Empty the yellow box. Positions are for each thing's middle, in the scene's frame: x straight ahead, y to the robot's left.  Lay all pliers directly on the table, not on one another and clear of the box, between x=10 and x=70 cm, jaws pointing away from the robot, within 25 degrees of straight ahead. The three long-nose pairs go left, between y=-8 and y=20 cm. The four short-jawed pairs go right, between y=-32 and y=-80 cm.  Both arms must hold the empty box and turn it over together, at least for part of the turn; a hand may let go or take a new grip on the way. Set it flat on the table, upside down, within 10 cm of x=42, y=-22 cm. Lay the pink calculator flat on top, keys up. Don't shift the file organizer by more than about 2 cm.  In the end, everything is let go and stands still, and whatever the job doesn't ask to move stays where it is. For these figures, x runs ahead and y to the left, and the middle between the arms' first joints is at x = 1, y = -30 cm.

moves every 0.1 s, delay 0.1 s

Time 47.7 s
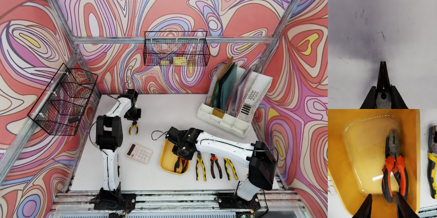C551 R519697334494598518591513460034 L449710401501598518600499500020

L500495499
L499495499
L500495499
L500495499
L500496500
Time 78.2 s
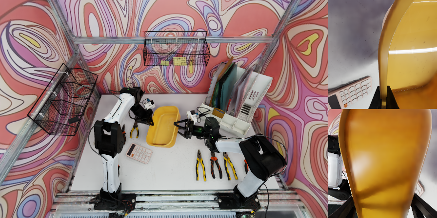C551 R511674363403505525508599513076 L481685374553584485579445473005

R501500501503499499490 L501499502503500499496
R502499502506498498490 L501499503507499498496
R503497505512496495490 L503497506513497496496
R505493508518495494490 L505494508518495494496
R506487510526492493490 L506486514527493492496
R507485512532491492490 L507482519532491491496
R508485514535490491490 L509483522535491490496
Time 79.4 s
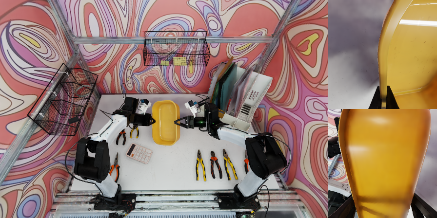C551 R514670370403520512523573564076 L484683380568562539573445458005

R511485515537489488490 L512482526537490488495
R511484514537488487490 L512481524537490488496
R510484512537487487490 L511481522538489488496
R509484511537486486490 L510480522538488487496
R509486510536487486490 L510483522537488487495
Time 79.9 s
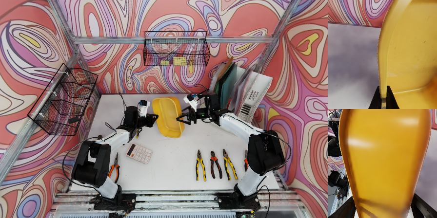C551 R517666376406534510524539589075 L489680388570528566569451447005

R509489509534486485490 L509485519535488487495
R507489507531487487490 L506485515532488488495
R504487504528486488490 L503484512530488488495
R503488500523488492490 L501485507525490491495
R501490498518489494490 L499487504520491493495
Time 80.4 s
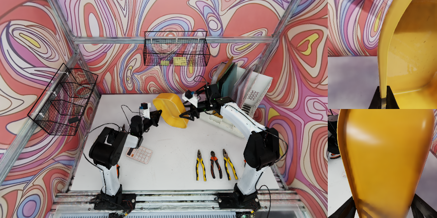C551 R521664382414549514518503598075 L493678395564492576567457439005

R499491496512491498490 L496489502514493497495
R498492495508493500490 L496489500510495499495
R497495495504494501490 L496492499506497500527
R497497495503495502490 L497495499505497501527
R497497495502495502490 L497496499504497501520
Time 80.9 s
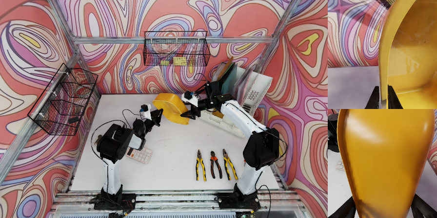C551 R521662382415551515513493599075 L494676396561484577568460438030

R497496496501496502490 L497495499504498501500
R497496497500497503490 L498495498504498500500
R497496497500497503490 L498495498503499500500
R497497498499498503490 L499497498
R498498499
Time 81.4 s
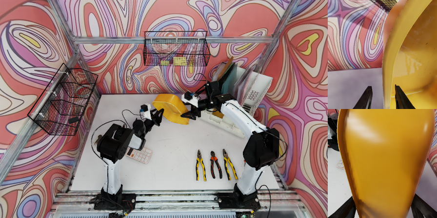C551 R521662381415550513510492599075 L493675396560481578569463438031

L492505487
L484508477498500501500
L476510470493496499500
L471501470492491497500
L469492472488485495510
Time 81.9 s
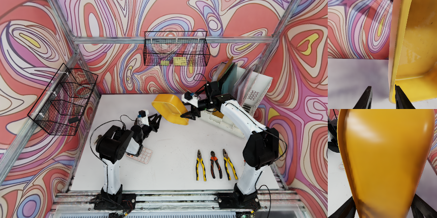C551 R521662381414549512509493599075 L487684387558491581572460444031

L467496475482480493510
R500507501507498497490 L466507477475476493512
R500513500514495495490 L466520477469474494507
R499524499524492492490 L466532476464473495510
R500534498530490489490 L464539474462472496507
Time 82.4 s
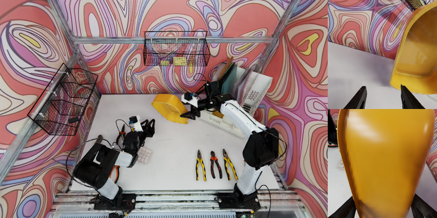C551 R520663381414549512505484599075 L476679377534505594579445474050

R501536498535490486490 L467545471459471497510
R502527501540489486490 L468549467458471497507
R503521503544488487490 L473545465458471498511
R503518504545488487490 L474538463460470498507
R503522504545489487490 L476535460461469498511
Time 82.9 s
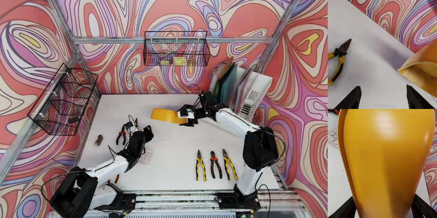C551 R519680378419555517484451585075 L470690367508545589576440523066

R502525504545490488490 L476533456462469498507
R498531505546491489490 L475533453462468499511
R496534506548493490490 L475533450461468500508
R493533509547496492490 L475531448462469500511
R492532511545498495490 L476526446463469500507
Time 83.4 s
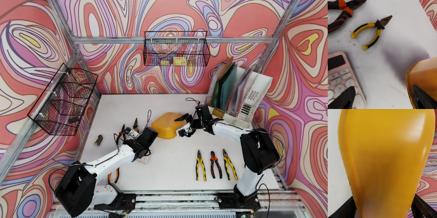C551 R516697375421554529465422551075 L467699356486577562558456568082

R495526515535501497490 L480521449467473500508
R499521516527503498490 L483516453470476500505
R503515514518505498490 L485509463478483500500
R505514511512505498490 L487504472485489501500
R505515507509505498490 L489500479491493502500
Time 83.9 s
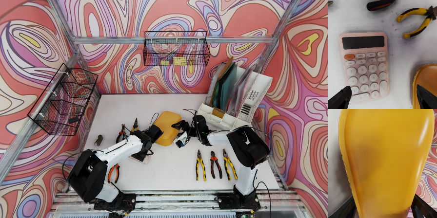C551 R513707377421546540463411527075 L464705346477591534540477589090

R505518505506504498490 L490498485493495502500
R506515503504504498490 L491497487494496502500
R507512502503504497490 L491497488495497503500
R508510500501505497490 L492497490496497503500
R508510500501505497490 L493497492496498502500
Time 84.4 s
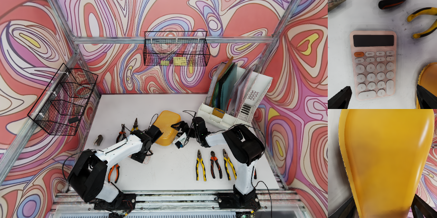C551 R513709378420543542464410522075 L463705343476592530537480591090

R508510500500505497490 L495498494497499502500
R508510501500505497490 L496498496
R507509501500504497490 L498499498
R506508501499503497490
R505507500498503497490
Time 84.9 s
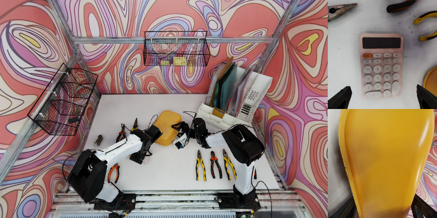C551 R514709379421542545463409521075 L462705342474593527536484592090

R504507499498502498490
R503507498497501498490
R503506497497500499490
R502506497497500499490
R502506497497500499490
R502506497497500499490
R502506497497500499490
R502506498497500499490
R502506498497501499490
R502505498
R502504498
R502504498
R502504498
R501504498
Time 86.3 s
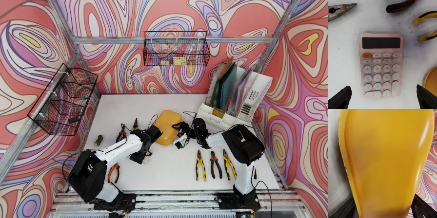C551 R514710379422542546463409521075 L462704342474593527536483592090

R501503498
R501503498
R501503499
R501503499
R501503499
R501503499
R501503499
R501501499499500499514 L495508500
R501499498499500499506 L489517501
R501498499499500499515 L486524500
R499493500501499500508 L485528498
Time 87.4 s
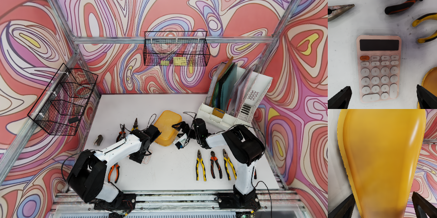C551 R515710378423545546463410525083 L459707343474593528535482592090

R504493498503499500507 L492524500
R509496495503498499500 L497521501
R513494492503498499500 L500520501
R514492492504497500500 L500522499
R516481491505497500500 L498520497497501501500
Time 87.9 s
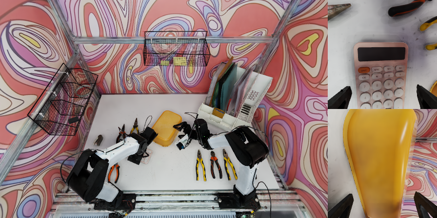C551 R518710376424546546463411528089 L458712344475592530536480591090

R517470490506496500500 L498516495497501501500
R520454488507496500500 L498512495497501501500
R521439489510495502500 L498511493497501501500
R515430494514493504500 L497511493496501502500
R510430497516492505500 L497511492496500502500
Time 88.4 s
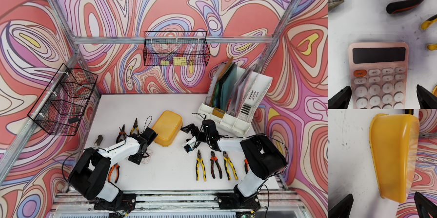C551 R530703368428554544460416538089 L458714345476592531536479591090

R501447501515492505500 L497511492496500502500
R494459505515492505500 L497510493496500501500
R489463509517492505500 L497510493497500501500
R488461513519492506500 L497510493497500502500
R488459515520492507500 L497510493496500502500
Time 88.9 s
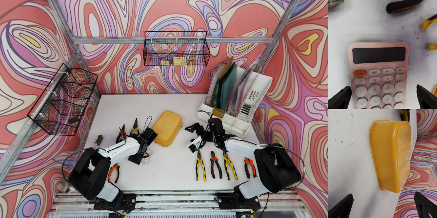C551 R534700364429557541459419541089 L458714345476592531536479591090

R487458515520493507500 L497510492496500502500
R488458517520494507500 L497510493496500501500
R490462516518496506500 L497510493497500501500
R493470514515498505500 L497510493497500502500
R496481510510499503500 L497510493497500502500
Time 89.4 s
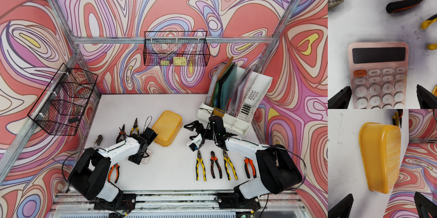C551 R531692367424548543460413528089 L458714345476592531537479591090

R498490507506500502500 L497510492496500502500
R499494505504501501500 L497510492496500502500
R500497503 L497510492496500502500
R501500502 L497510493497500501500
R501502501 L497510493497500501500
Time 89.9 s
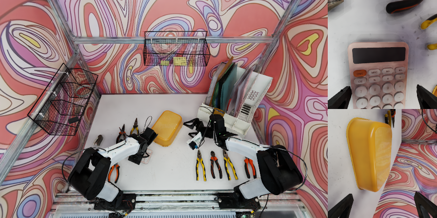C551 R530689369422544545462410522089 L458714345476592531537479591090

R501503500 L497510493496500501500
R501503500 L497510492496500502500
R501503500 L497510492496500502500
R502503500 L497510493497500502500
R502503500 L497510493497500501500
R501503499 L497510493497500501500
R501503499 L497510492496500502500
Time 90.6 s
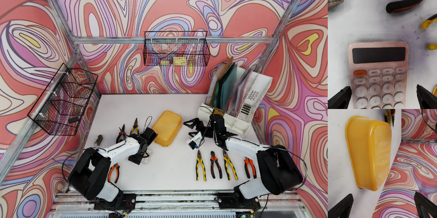C551 R530689369423544546462410522089 L458714345476592531537479591090

R500503499 L497510492496500502500
R501502499 L497510492496500502500
R500502498 L497505494497500501500
R500502498 L498500495497500501500
R500502498 L498501495497500501500
R501502499 L498501495497499501500
R501502499 L498503495497500501500
L498505495497499501500
L498507495497500501500
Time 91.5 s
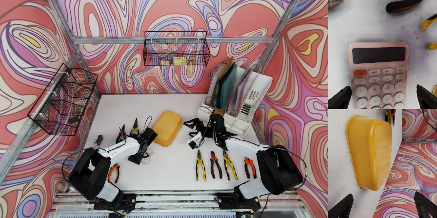C551 R531690369423545546462411523089 L458714345476592531537480591090

L498509495497500501500
L498510496497500501500
L498511496497499501500
L499511497496499502500
L499511498496499502500
L499512499496499502500
L500512501496499501500
L500513501494499502500
L500514502492499503500
L500515502490499503500
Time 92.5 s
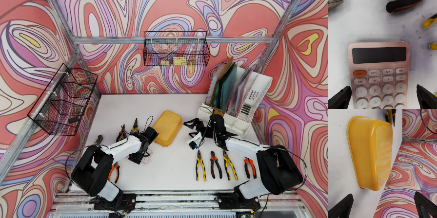C551 R531690369423545546462411523089 L458717345473593525537486592090

L502508503491500503500
L503504503491500502500
L503504503491499502500
L503503502494499501500
L502502502497499500500
